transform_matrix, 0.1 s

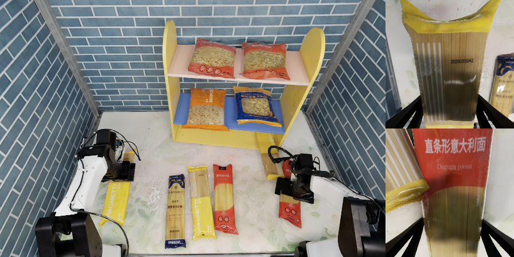R 258 -339 14, 23 -7 -97, -31 -95 0, 91. L 286 329 127, 24 0 -97, 1 -100 0, 80. Camera -114 59 882, 64 0 -77, -1 -100 -1
right matrix: 0.923 -0.309 0.227 0.258 -0.301 -0.951 -0.073 -0.339 0.239 -0.001 -0.971 0.014; gripper: 0.091
left matrix: 0.971 0.005 0.239 0.286 0.005 -1.000 0.002 0.329 0.239 -0.001 -0.971 0.127; gripper: 0.080

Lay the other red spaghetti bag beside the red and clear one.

right matrix: 0.925 -0.309 0.222 0.261 -0.300 -0.951 -0.075 -0.340 0.234 0.003 -0.972 0.010; gripper: 0.092
left matrix: 0.971 0.005 0.237 0.286 0.005 -1.000 0.002 0.328 0.237 0.000 -0.971 0.127; gripper: 0.069
